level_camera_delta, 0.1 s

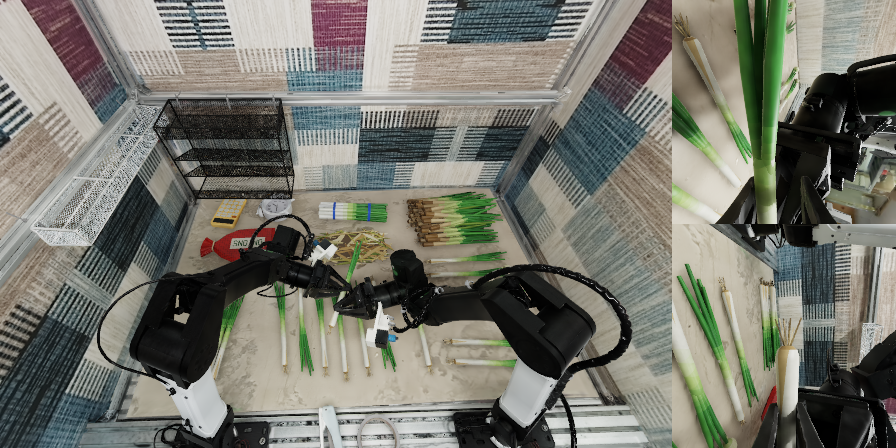R 3 675 287, -96 16 -22, -18 -98 8, 13. L 9 667 334, 93 32 -17, 31 -95 -11, 31. Camera 798, -1 78 63, 100 1 0

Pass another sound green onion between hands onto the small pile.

R500500500500500500498 L499509500499498503500
